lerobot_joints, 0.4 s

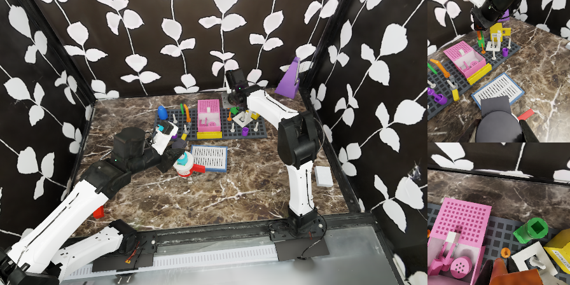R joints 19 118 101 -30 7 11, 532 -117 156, 66 13 -74, 15 -99 -4, 13. L joints -37 52 51 -30 11 6, 230 94 268, 56 -66 -50, -76 -66 2, 36. Camera -160 3 880, 55 -4 -84, -9 -100 -1
{"right_j1.pos": 19.5, "right_j2.pos": 118.4, "right_j3.pos": 101.1, "right_j4.pos": -29.5, "right_j5.pos": 6.6, "right_j6.pos": 10.5, "right_grip.pos": 15, "left_j1.pos": -36.5, "left_j2.pos": 51.9, "left_j3.pos": 51.4, "left_j4.pos": -29.8, "left_j5.pos": 10.8, "left_j6.pos": 5.9, "left_grip.pos": 40}

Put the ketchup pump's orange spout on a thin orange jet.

{"right_j1.pos": 19.4, "right_j2.pos": 119.3, "right_j3.pos": 97.3, "right_j4.pos": -23.5, "right_j5.pos": 9.8, "right_j6.pos": 10.1, "right_grip.pos": 0, "left_j1.pos": -36.5, "left_j2.pos": 51.9, "left_j3.pos": 51.4, "left_j4.pos": -29.8, "left_j5.pos": 10.8, "left_j6.pos": 5.9, "left_grip.pos": 0}
